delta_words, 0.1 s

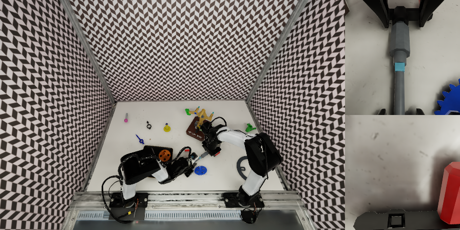R 219 861 383, 1 100 -2, 56 -2 -83, 41. L 115 868 317, 71 52 48, 56 -1 -83, 25. Camera 881, -1 78 63, 100 2 0

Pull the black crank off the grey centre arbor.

R left 3 down 2 away 4 tipaway 1 tipleft 1 L up 2 away 3 tipaway 1 tipright 1 open 1
